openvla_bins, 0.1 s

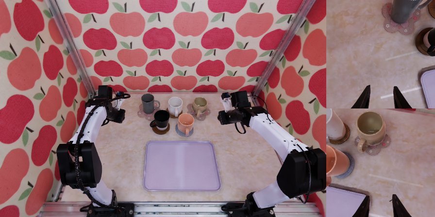R 307 46 878, -11 10 99, 98 -15 13, 34. L -223 44 881, 13 22 97, 96 20 -18, 35. Camera 882, 0 -64 -77

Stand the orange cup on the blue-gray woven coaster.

131 129 128 128 130 129 93 128 128 128 128 128 128 94
